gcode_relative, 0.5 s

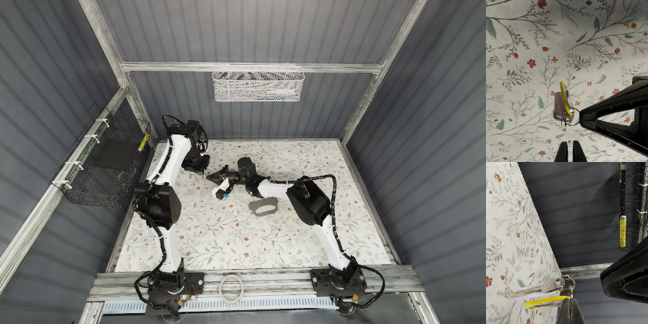R 383 199 147, 12 99 -11, 22 9 97, 1. L 385 227 185, 5 -11 -99, -19 -98 10, 7. Camera -119 67 876, 63 -2 -78, -3 -100 1

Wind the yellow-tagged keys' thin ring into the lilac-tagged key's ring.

T1 G91 G1 X0.2 Y-0.2 Z1.4 A-2.4 B-12.1 C1.9 S0.0
T2 G91 G1 X0.0 Y0.0 Z0.0 A0.0 B0.0 C0.0 S6.0
